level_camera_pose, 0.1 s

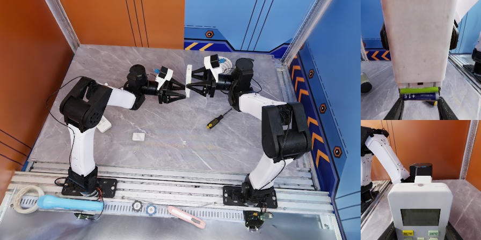R 46 589 512, -100 1 9, 9 1 100, 52. L 19 664 514, 99 0 -15, -15 -1 -99, 42. Camera 842, 1 86 50, 100 -1 0
R512647378400501509509501600052 L505666378599500485485499401042

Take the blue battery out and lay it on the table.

R511647377400501507507501600011 L504666379598500480480498402038
